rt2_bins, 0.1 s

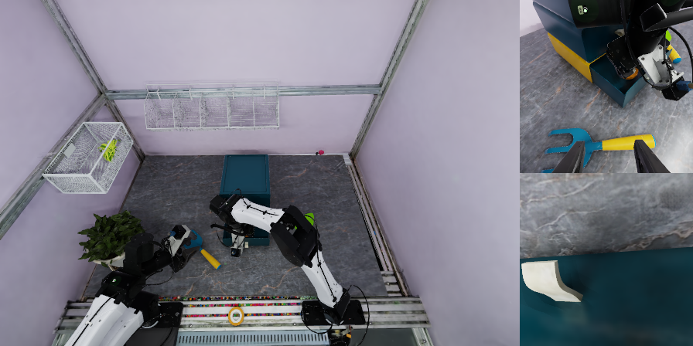R 294 -4 36, 20 -16 -97, 21 97 -12, 53. L 194 174 140, 61 -61 -51, -71 -70 0, 45. Camera -115 -65 899, 64 0 -77, -1 -100 -1

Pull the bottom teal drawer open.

0 128 128 128 128 128 128 223 128 128 128 128 128 128 128
